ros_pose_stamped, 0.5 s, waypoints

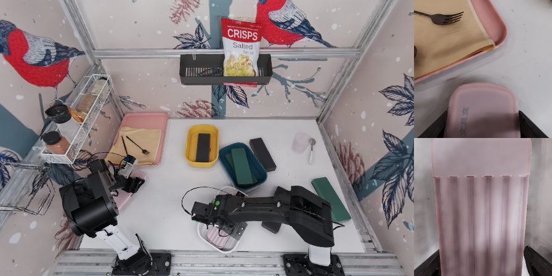R 142 -8 39, 25 -18 -95, -57 -82 1, 92. L 335 407 34, 57 -32 -76, -45 -89 4, 76. Camera -120 63 881, 64 2 -77, 1 -100 -1
right_pose: {position: {x: 0.1421, y: -0.0083, z: 0.0392}, orientation: {x: 0.944, y: -0.293, z: 0.147, w: 0.050}}
right_gripper: {position: 0.0919}
left_pose: {position: {x: 0.3354, y: 0.4066, z: 0.0344}, orientation: {x: 0.913, y: -0.210, z: 0.336, w: 0.098}}
left_gripper: {position: 0.0755}

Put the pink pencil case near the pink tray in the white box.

right_pose: {position: {x: 0.1820, y: -0.0388, z: 0.1067}, orientation: {x: 0.964, y: -0.214, z: 0.147, w: 0.050}}
right_gripper: {position: 0.0928}
left_pose: {position: {x: 0.2987, y: 0.2783, z: 0.1140}, orientation: {x: 0.916, y: -0.194, z: 0.342, w: 0.076}}
left_gripper: {position: 0.0683}
